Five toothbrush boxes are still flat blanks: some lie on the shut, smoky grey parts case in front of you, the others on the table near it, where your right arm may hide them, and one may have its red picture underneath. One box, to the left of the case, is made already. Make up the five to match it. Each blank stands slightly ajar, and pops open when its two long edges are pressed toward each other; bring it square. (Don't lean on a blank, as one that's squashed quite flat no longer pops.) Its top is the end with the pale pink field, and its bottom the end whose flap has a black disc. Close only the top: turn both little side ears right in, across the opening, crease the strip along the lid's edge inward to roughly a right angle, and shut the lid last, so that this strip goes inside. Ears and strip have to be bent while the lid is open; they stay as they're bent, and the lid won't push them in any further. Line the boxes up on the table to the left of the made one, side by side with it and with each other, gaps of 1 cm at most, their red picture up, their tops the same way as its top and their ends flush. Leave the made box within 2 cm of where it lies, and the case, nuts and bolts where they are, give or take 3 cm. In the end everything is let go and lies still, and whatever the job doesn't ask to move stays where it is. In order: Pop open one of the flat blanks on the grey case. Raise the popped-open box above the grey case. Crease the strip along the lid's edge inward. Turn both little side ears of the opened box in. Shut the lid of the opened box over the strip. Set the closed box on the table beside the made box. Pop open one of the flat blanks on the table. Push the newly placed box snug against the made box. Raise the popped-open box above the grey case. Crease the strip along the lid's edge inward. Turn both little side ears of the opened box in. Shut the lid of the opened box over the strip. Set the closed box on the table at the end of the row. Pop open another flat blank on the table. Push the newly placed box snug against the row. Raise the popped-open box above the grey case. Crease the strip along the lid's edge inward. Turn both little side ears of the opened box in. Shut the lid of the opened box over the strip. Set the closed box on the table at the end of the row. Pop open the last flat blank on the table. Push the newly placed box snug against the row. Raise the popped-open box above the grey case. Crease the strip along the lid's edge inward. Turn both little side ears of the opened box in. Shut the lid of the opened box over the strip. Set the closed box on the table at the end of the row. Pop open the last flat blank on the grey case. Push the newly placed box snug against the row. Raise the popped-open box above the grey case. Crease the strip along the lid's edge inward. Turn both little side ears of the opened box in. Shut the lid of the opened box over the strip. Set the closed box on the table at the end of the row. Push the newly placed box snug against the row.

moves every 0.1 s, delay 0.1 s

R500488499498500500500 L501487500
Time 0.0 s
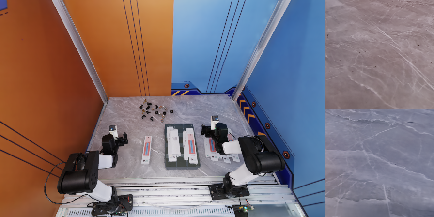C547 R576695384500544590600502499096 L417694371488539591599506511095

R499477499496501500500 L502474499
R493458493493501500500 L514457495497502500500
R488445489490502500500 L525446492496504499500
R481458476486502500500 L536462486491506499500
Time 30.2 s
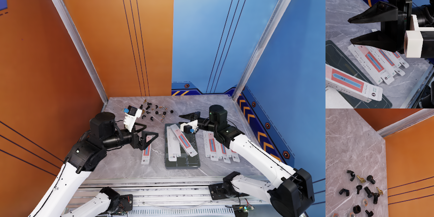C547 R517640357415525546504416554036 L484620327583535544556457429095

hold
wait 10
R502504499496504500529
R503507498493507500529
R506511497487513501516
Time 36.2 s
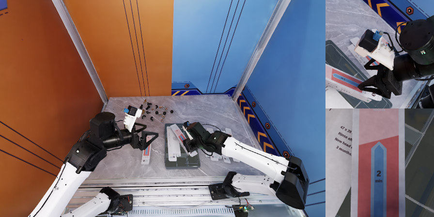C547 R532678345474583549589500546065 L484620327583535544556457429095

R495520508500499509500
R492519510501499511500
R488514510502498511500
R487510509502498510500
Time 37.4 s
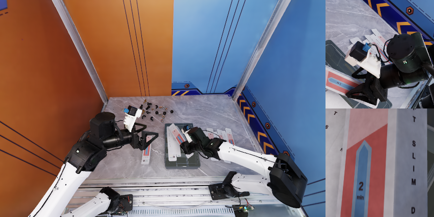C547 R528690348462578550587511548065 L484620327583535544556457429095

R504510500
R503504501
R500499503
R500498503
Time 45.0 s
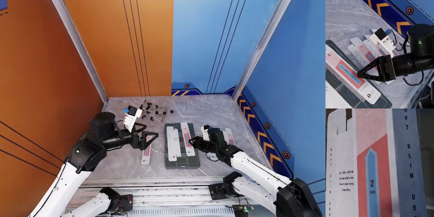C547 R538686349442560554571570499041 L484620327583535544556457429095

R497486493500491499500
R493488493500492492500
R490486495502494485500
R492488497502496479500
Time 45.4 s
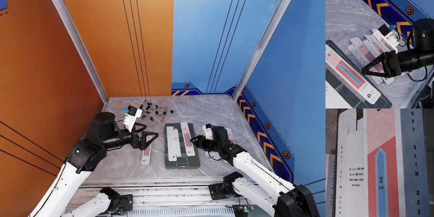C547 R539682348439560552571570502041 L484620327583535544556457429095

R497494499501499475500
R501498501501501473500
R504502501502502472500
R505503500502502471500
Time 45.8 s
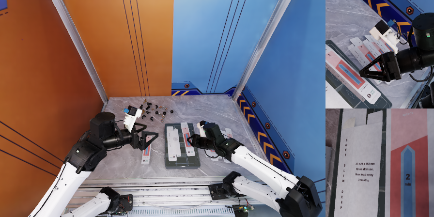C547 R534678347450570551584554507041 L484620327583535544556457429095

R505503501502502471500
R505503502503502471500
R506503503503502471500
R506503502503502471500
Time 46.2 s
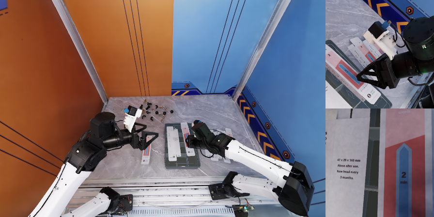C547 R533679347469580552595531508041 L484620327583535544556457429095

R507501503503503473500
R507500502503503475500
R508500502502503482500
R509499501502503489500
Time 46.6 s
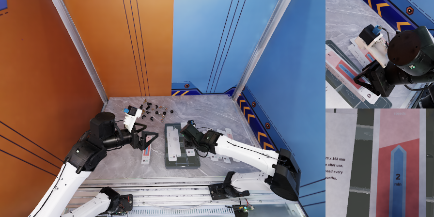C547 R532680347489583554599507510041 L484620327583535544556457429095

R509499501501503494500
R505499500500502496500
R503499500500501497500
R502499499
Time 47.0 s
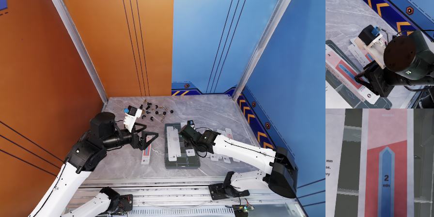C547 R534680347495583556600501508041 L484620327583535544556457429095

hold
hold
hold
hold
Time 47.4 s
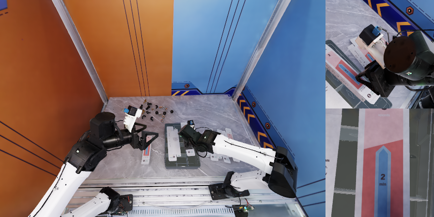C547 R534679347496583556600499508041 L484620327583535544556457429095

hold
hold
hold
R499506503500500500533
R498513506500501500533
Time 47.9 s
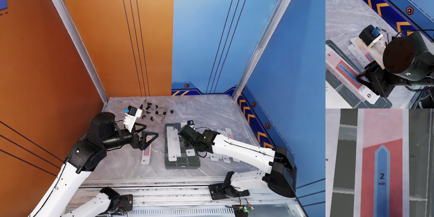C547 R534679347497583555600499508048 L484620327583535544556457429095

R498519509500501500518
R498524509
R501526507
R501524506
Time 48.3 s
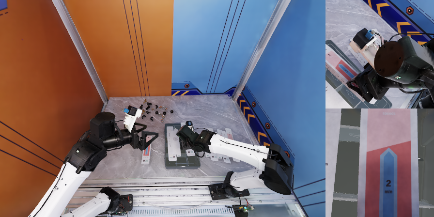C547 R533684349497583555600498507073 L484620327583535544556457429095

R500517505
R500515503
R501515502
R503517500
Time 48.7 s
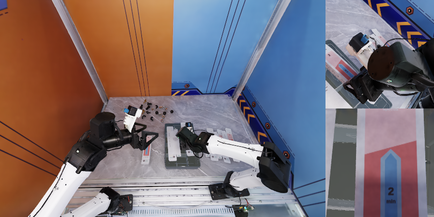C547 R532688350497583556600499506073 L484620327583535544556457429095

R503515500
R503514500
R502514500
R503516500
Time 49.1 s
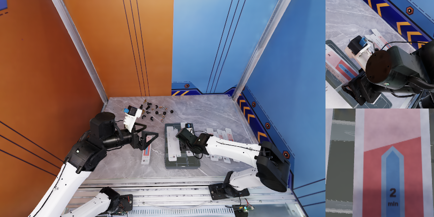C547 R532690350497583556600500506073 L484620327583535544556457429095

R504516500
R504513500
R504509499
R503507499
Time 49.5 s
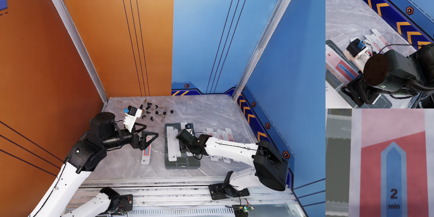C547 R532693350497583556600500506073 L484620327583535544556457429095

R504508499
R504508499
R504508499
R503507499
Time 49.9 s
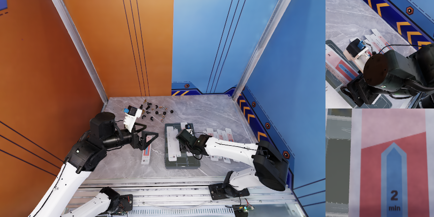C547 R533693350497583556600500506073 L484620327583535544556457429095

R501504499
hold
hold
hold
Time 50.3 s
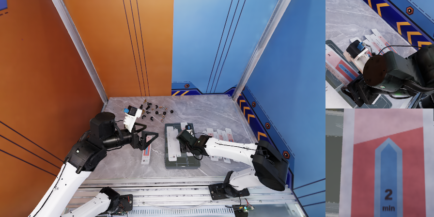C547 R533694350497583556600499507073 L484620327583535544556457429095

R500501499499500501462
R500501499499500501462
R500500499500500501480
R500500499500500500488
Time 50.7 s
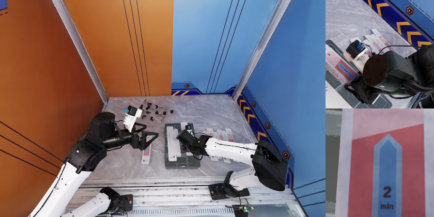C547 R533695350497583556600499507048 L484620327583535544556457429095

R500500499500500500489
R500500499499500500489
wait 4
R500492499
R500485499
R500477499
R500471500
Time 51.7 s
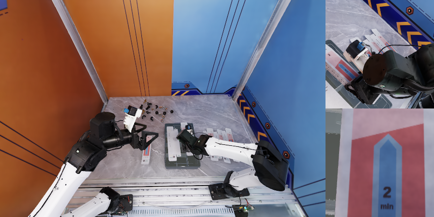C547 R533694350497584554600498507048 L484620327583535544556457429095

R499474502
R500481503503501501490
R501489503
R500491503
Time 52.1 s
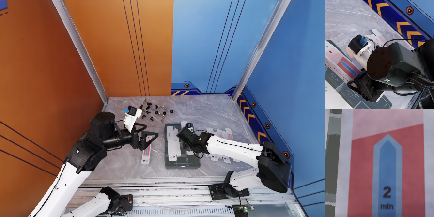C547 R533690349497585553600498508048 L484620327583535544556457429095

R499490504503501501490
R498490505503501502490
R498490505503501502490
R498491505503501502490
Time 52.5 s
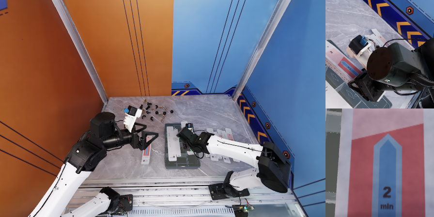C547 R534689349497585553600498508048 L484620327583535544556457429095

R499494504
R501497503
R501499502
R501499502
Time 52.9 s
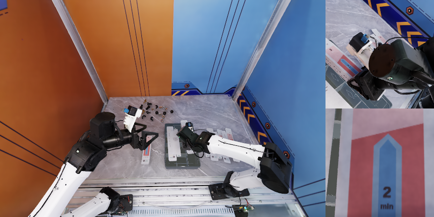C547 R533687350496584554600500507048 L484620327583535544556457429095

hold
hold
hold
hold
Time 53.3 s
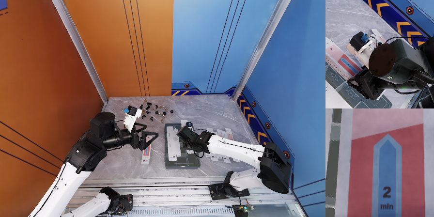C547 R533687350497584555600499507048 L484620327583535544556457429095

hold
R499490500502497499490
R498481500504495499490
R497471501509489497490
R497468501512484494490
R497475501513480491490
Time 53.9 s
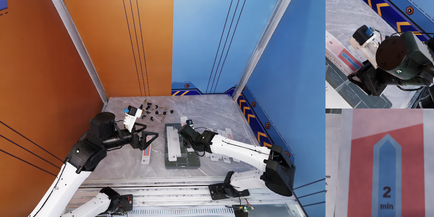C547 R533681351494580560599500510048 L484620327583535544556457429095

R494480501514477490490
R491485503515476490490
R491489502515476490490
R490490502515476489490
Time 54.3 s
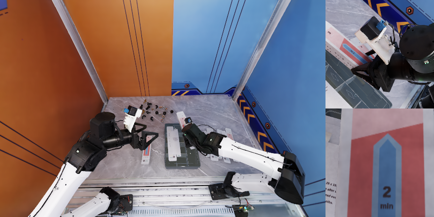C547 R532672353486571569596492528048 L484620327583535544556457429095

R488489502516476490490
R487488503516475491490
R487488503516475491490
R484487502516474492490
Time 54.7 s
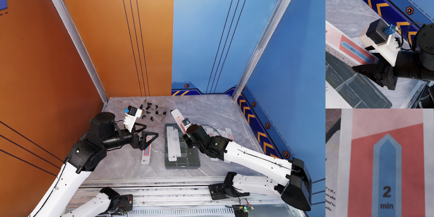C547 R530667354476561576587478545048 L484620327583535544556457429095

R483487502516474492490
R482487501516473492490
R482487500516473492490
R481486500516472493490
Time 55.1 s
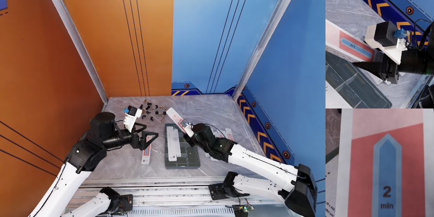C547 R529661356465551579574464556048 L484620327583535544556457429095

R481486499516472493490
R480486498516471493490
R479486496516471493490
R479486495517470493490
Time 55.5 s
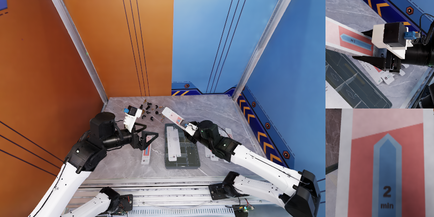C547 R527655358453542577559450563048 L484620327583535544556457429095

R478486495517470493490
R478485494517470494490
R478484494517470494490
R477482494517470494490
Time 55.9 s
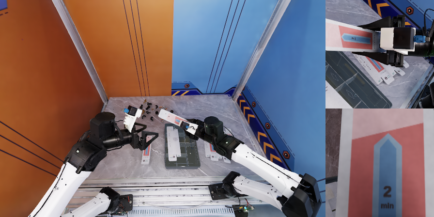C547 R525651359440536572541437566048 L484620327583535544556457429095

R477479494518469495490
R477476494519469495490
R478476493519469495490
R479480492517471496490
